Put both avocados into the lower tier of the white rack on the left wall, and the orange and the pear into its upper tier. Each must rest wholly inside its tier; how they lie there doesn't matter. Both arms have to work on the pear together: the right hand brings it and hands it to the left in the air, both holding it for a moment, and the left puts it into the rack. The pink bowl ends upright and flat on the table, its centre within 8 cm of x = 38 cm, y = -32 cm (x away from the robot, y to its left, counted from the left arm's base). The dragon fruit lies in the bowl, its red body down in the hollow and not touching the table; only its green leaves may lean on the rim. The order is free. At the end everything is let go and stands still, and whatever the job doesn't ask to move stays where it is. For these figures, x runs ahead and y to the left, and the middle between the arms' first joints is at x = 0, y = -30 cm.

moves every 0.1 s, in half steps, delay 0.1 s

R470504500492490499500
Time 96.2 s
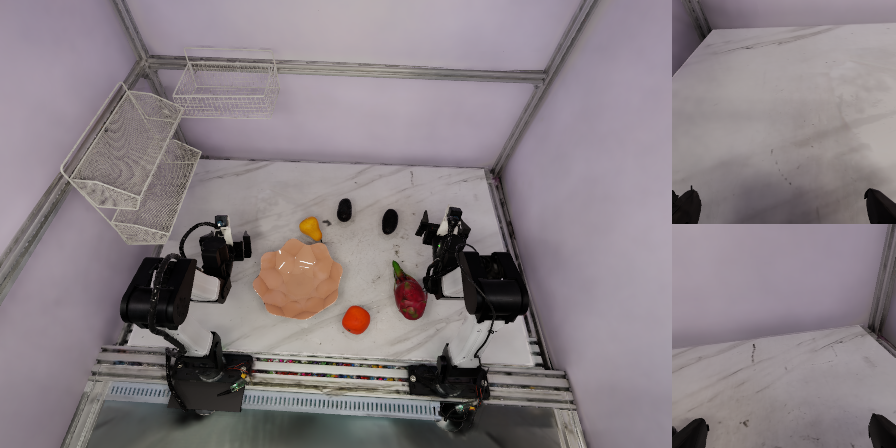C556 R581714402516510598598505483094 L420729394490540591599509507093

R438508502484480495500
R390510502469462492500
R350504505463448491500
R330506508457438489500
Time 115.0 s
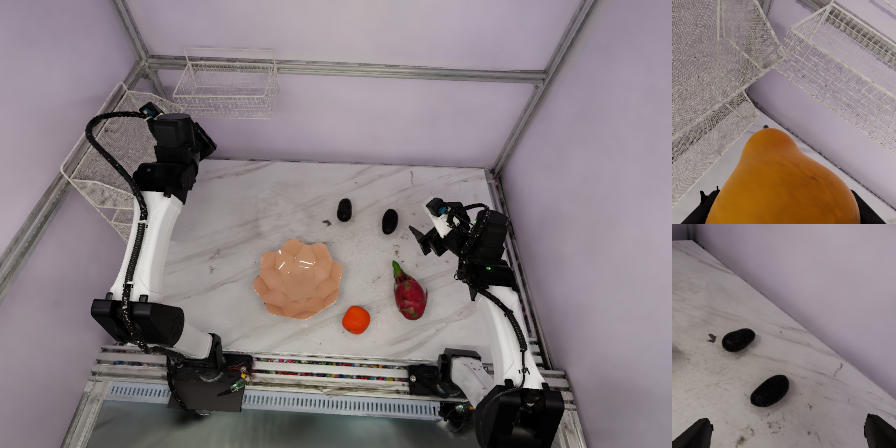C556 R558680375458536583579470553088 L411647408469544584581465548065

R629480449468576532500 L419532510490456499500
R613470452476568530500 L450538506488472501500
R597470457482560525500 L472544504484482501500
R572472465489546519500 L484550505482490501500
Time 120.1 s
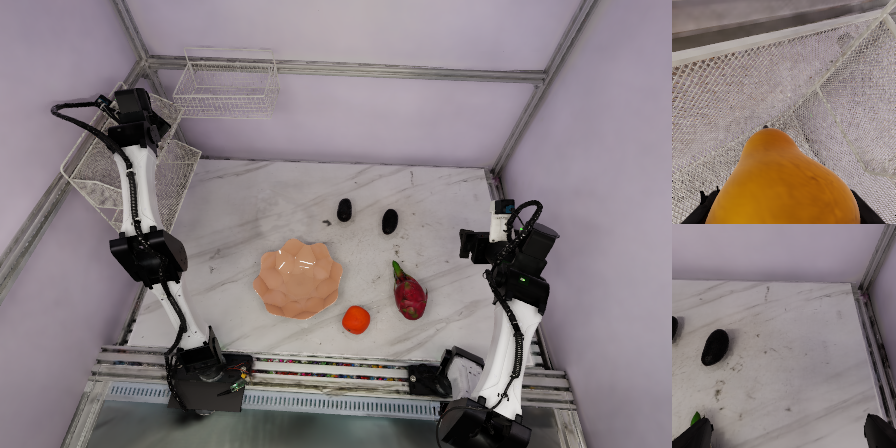C556 R588679364498551586600500502089 L375661429456559568561464571065

L504504504
L502502504
hold
hold
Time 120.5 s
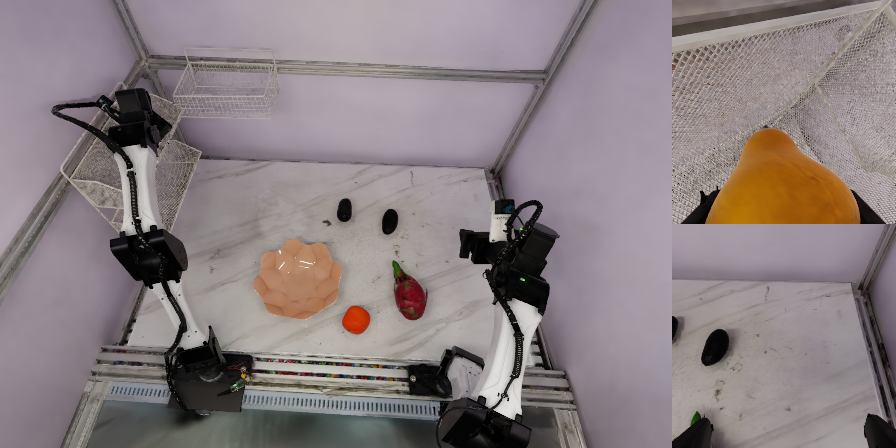C556 R588679364498552586600500502089 L375661430457559568561463570065

hold
hold
L502500498500500500519
L502500498500500500519
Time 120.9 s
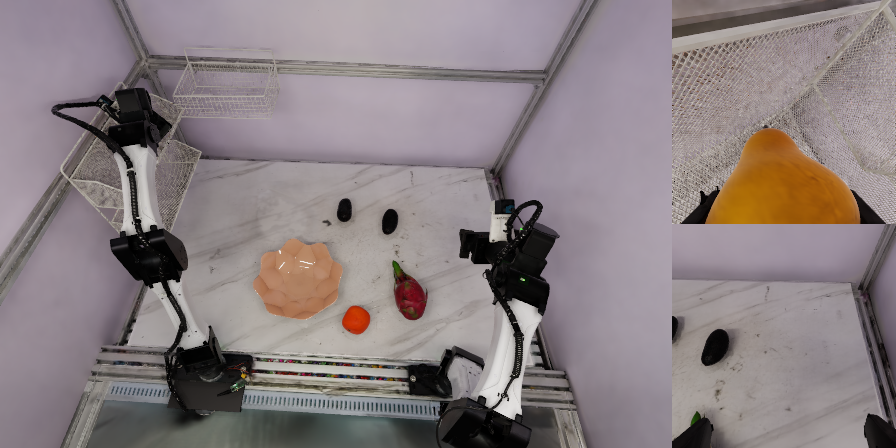C556 R588679364498552586600500502089 L375661430457560568561463570068

L502498498500500500512
L502498496
L505476490505500508500
L509454483507500516500
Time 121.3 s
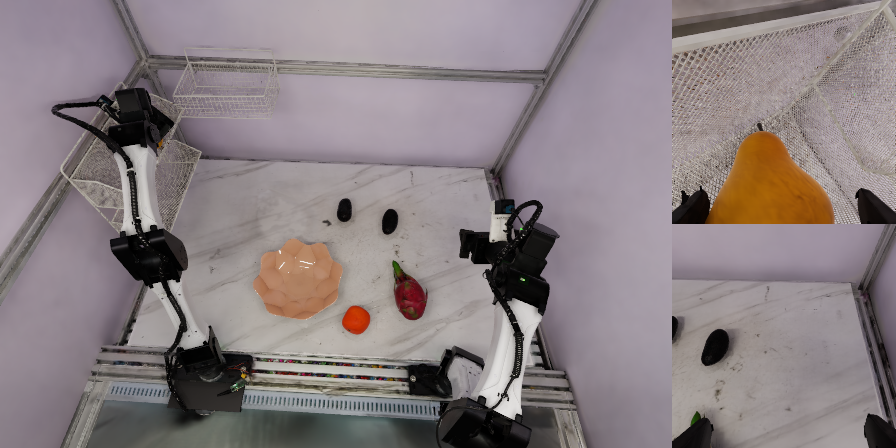C556 R588679364498552586600500502089 L375661430457560568561463570082

L516430469512500521500
L523402458518502529500
L548404440520500525500
L563418427518500521500
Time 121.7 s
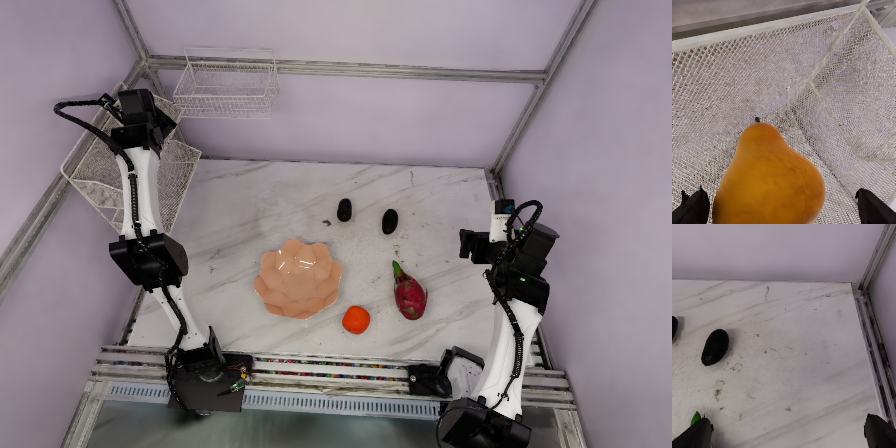C556 R588679364498552586600500502089 L378657426455556569564466569082

L582448418511502515500
L592472413505504512500
L594496413495514512500
L594512415487522513500
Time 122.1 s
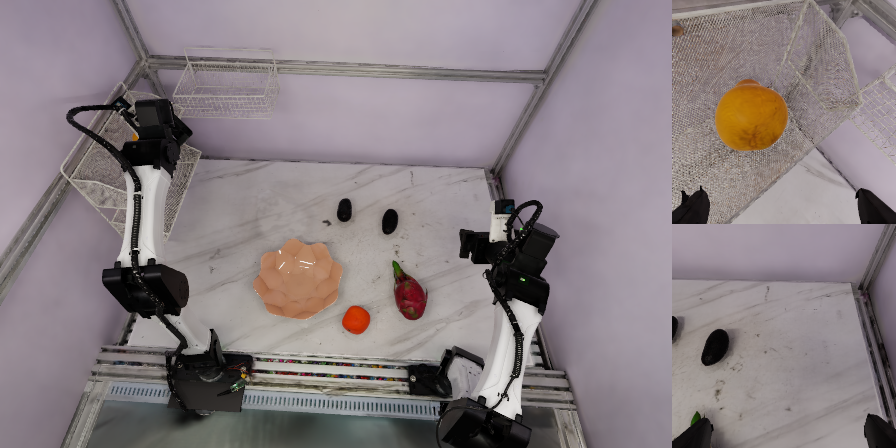C556 R588679364498552586600500502089 L394651414456551573570469564082

L596536413475538518500
L602558410466552523500
L610574408458564527500
L618580409456574527500
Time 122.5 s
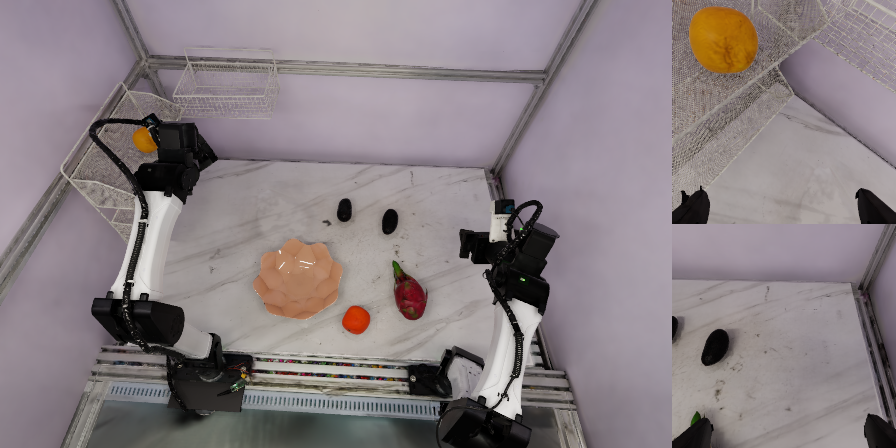C556 R588679364498552586600500502089 L411657401467557575584481551082

L622582409456578529500
L622584407456580531500
L621586405458580531500
L617586403458582531500
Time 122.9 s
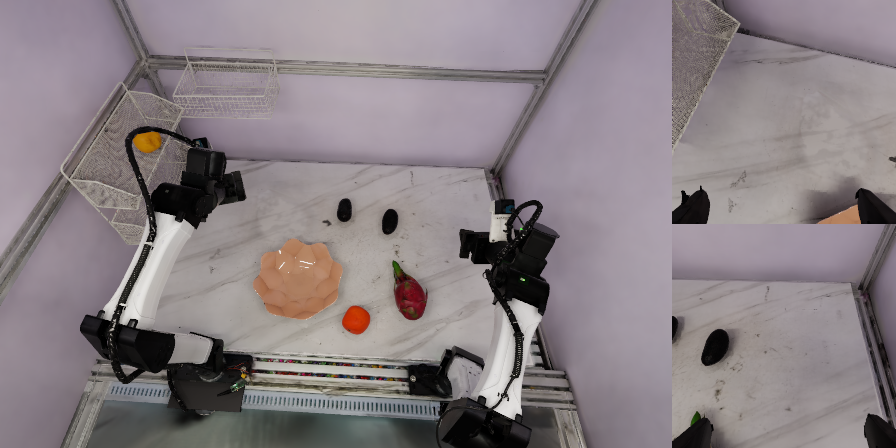C556 R588679364498552586600500502089 L432669388488570571599500516082

L613586404460580531505
L611584402462580533505
L611586402464580533500
L609588402466582533500
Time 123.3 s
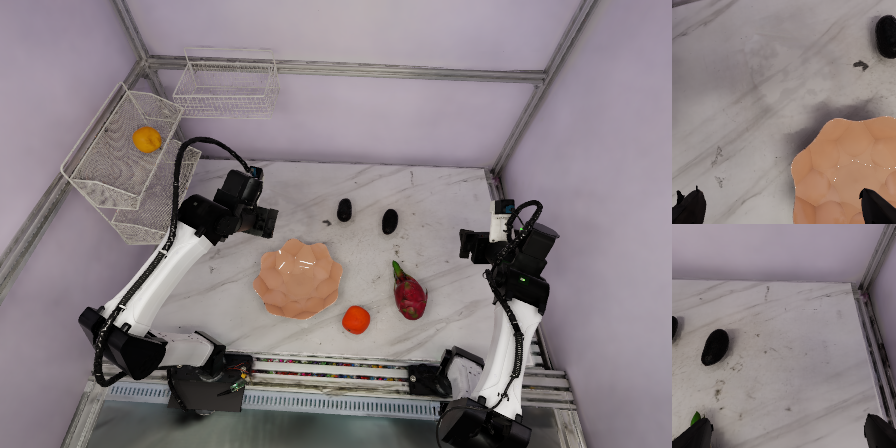C556 R588679364498552586600500502089 L453681373506582558595513472087

L608592406466580533500
L606594406466580533500
L606590406466580533500
L606588406468580532500
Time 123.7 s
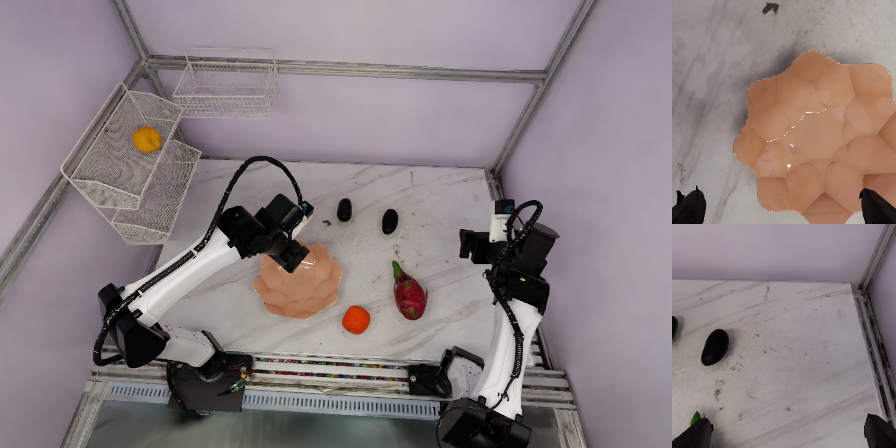C556 R588679364498552586600500502089 L473694359514591539572518433087

L606586406470582532500
L608578408472582528500
L608568412474580524500
L606566414474580524500
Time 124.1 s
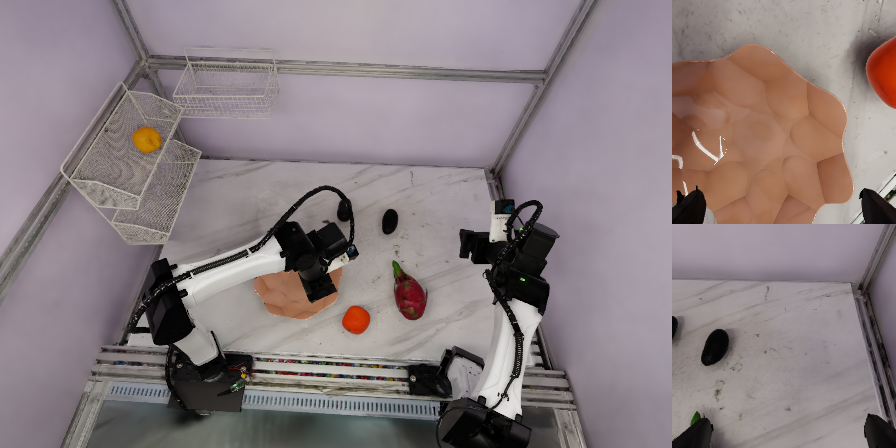C556 R588679364498552586600500502089 L492709344510598519534515407087

L593560421476572522505
L579556426476566522505
L552540442479550520500
L533528454483540515500
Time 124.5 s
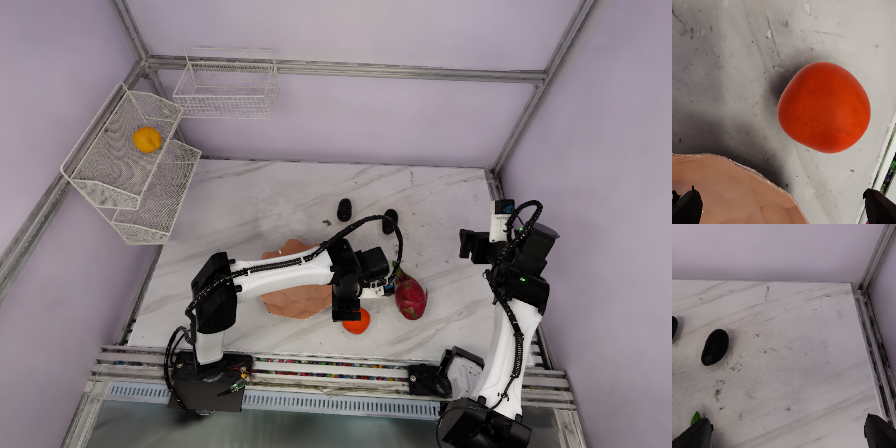C556 R588679364498552586600500502089 L510720333505600507498507400091

L506514468489524513500
L490504479491516511500
L485502485493508509500
L487502487495506508500
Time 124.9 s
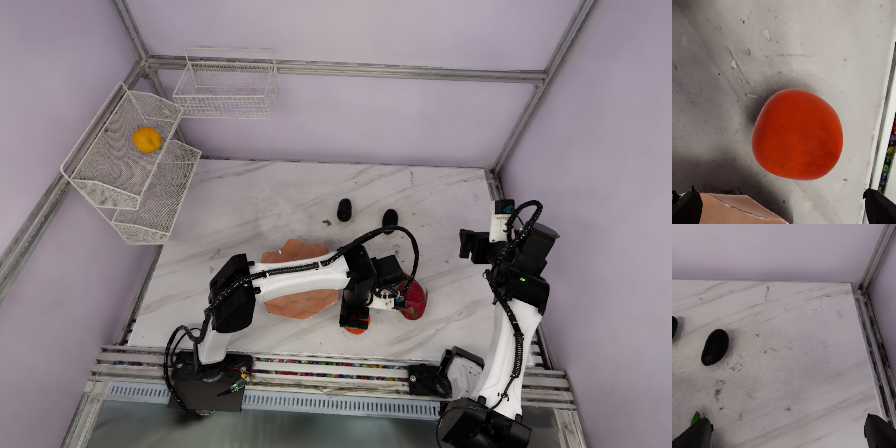C556 R588679364498552586600500502089 L514722330502600503486503401091

L487504489494504506500
L487504489494504506500
L489504491494504506500
L491504493496502504500
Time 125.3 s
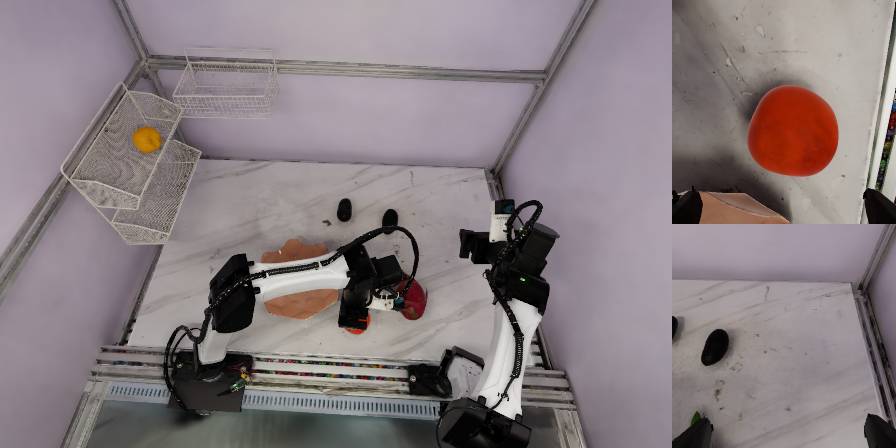C556 R588679364498552586600500502089 L513722329501600501485501401091

L496502496
hold
hold
hold
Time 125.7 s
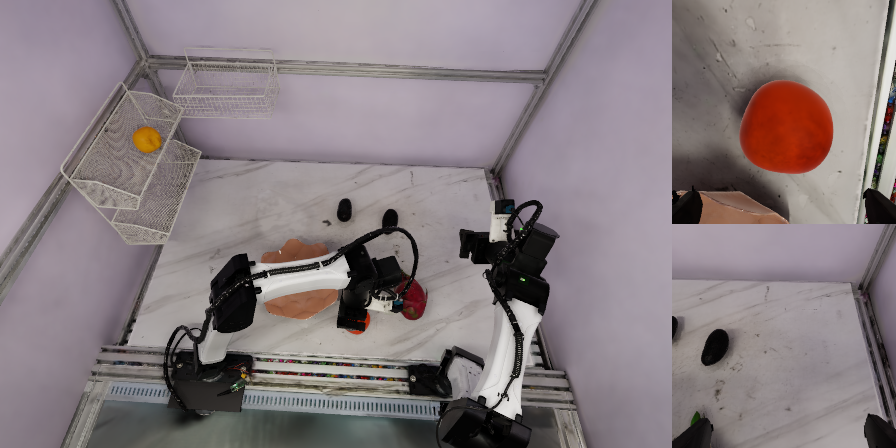C556 R588679364498552586600500502089 L512722329499600500484500401091

hold
L510522495
L518542493
L520562493
L516574495
L510572499
L510566503
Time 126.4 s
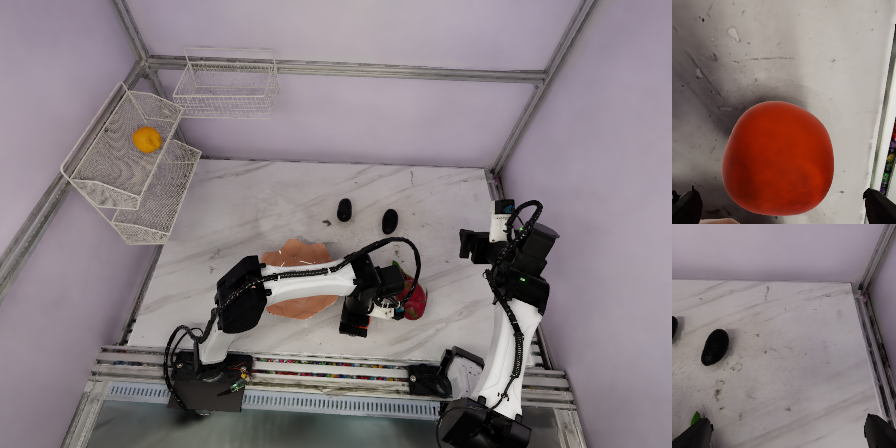C556 R588679364498552586600500502089 L514730327498600499482499402091

L510558503
L510552503
L508536503
L506522504
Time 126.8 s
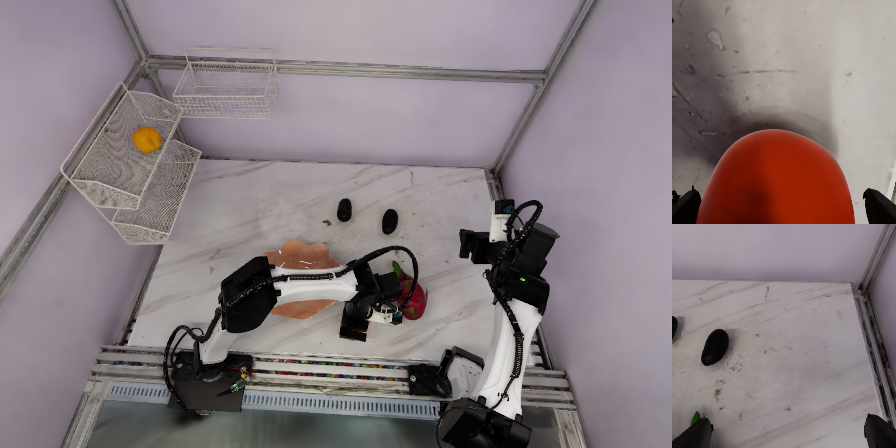C556 R588679364498552586600500502089 L514738327498600499482499402091

L506514504
L502512502
L498512500502496500495
L496510500500498502495
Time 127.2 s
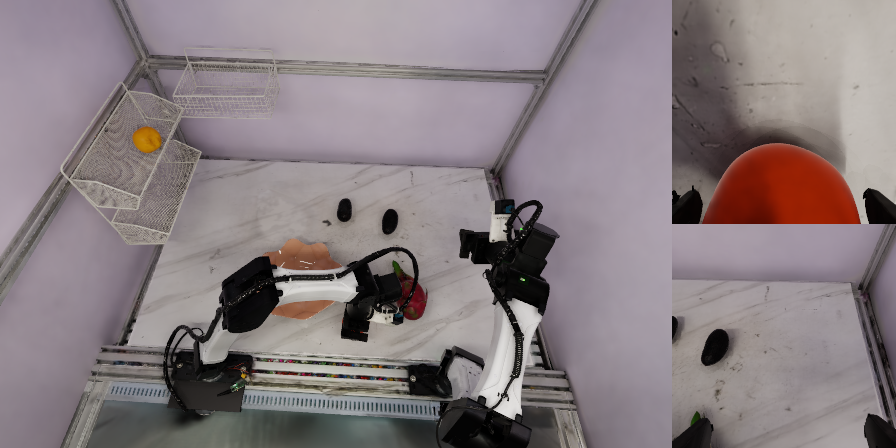C556 R588679364498552586600500502089 L515739327500600500483500401090

L498506500500498502490
L500502502500498500490
L500500502502500500490
L500498502502500500490
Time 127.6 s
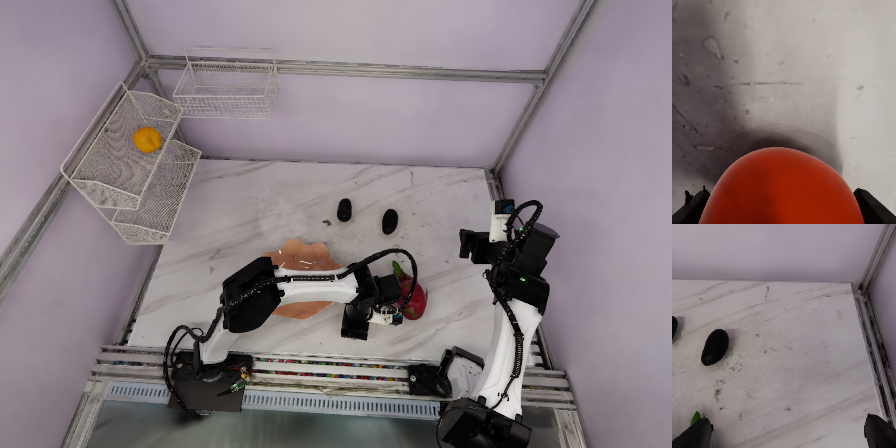C556 R588679364498552586600500502089 L515741327499600500484499401078

L498498502500500500490
L498498502500500500490
L498498500500500500490
L498498502500500500490
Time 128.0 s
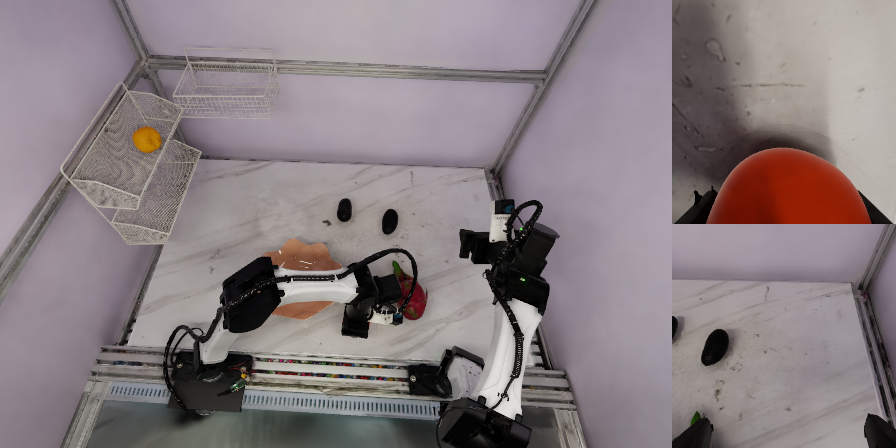C556 R588679364498552586600500502089 L515741327499600500484500401070

L498498500500500500490
L498498500500500500495
L498498500500500500495
L498498500500500500495
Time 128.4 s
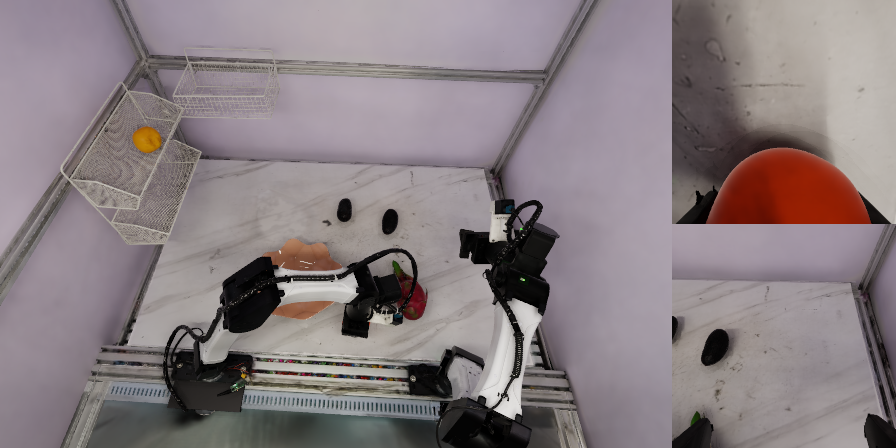C556 R588679364498552586600500502089 L515741327499600500484500401069

L498498500500500500505
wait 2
L500470500
L500440500
L486394507504492498500
L479356516507484491500
L440346532513462483500
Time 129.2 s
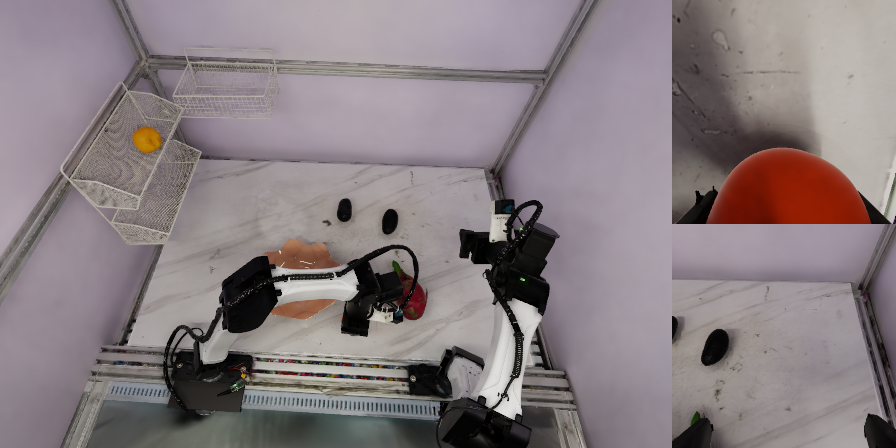C556 R588679364498552586600500502089 L514735327498600499485499401069

L407356547519444479500
L376380563522426476500
L365402568524416476500
L369414570526412474500
